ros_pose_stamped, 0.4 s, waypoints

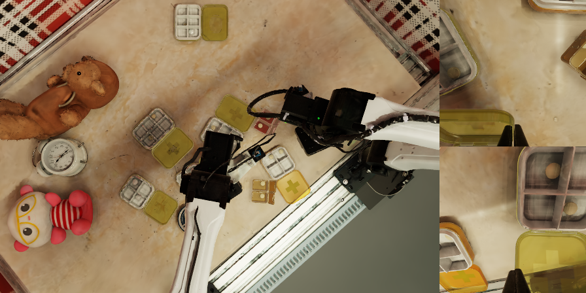R 136 -208 64, -12 2 -99, -27 -96 2, 2. L 211 14 49, -4 -16 -99, -99 12 2, 1. Camera 218 17 862, 7 -5 -100, -65 -76 0
right_pose: {position: {x: 0.1363, y: -0.2085, z: 0.0638}, orientation: {x: 0.988, y: -0.139, z: -0.062, w: 0.000}}
right_gripper: {position: 0.0018}
left_pose: {position: {x: 0.2110, y: 0.0135, z: 0.0493}, orientation: {x: 0.663, y: -0.744, z: 0.047, w: 0.067}}
left_gripper: {position: 0.0009}

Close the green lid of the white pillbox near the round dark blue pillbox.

right_pose: {position: {x: 0.1421, y: -0.2074, z: 0.0750}, orientation: {x: 0.965, y: -0.114, z: -0.236, w: -0.031}}
right_gripper: {position: 0.0000}
left_pose: {position: {x: 0.2119, y: 0.0136, z: 0.0716}, orientation: {x: 0.617, y: -0.733, z: 0.188, w: 0.217}}
left_gripper: {position: 0.0000}
